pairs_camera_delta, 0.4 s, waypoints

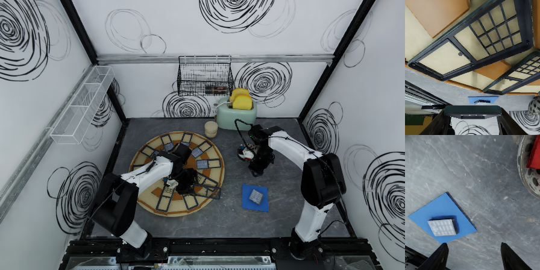R 263 167 881, 3 69 72, 64 -57 51, 64. L -35 240 837, 47 63 62, 17 -76 63, 53. Camera 885, 0 -64 -77

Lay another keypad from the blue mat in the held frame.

R: position x=-6 y=+61 z=-52 rotation rx=+3.4 ry=-5.0 rz=-3.8 grip=+1 | L: grip=-11
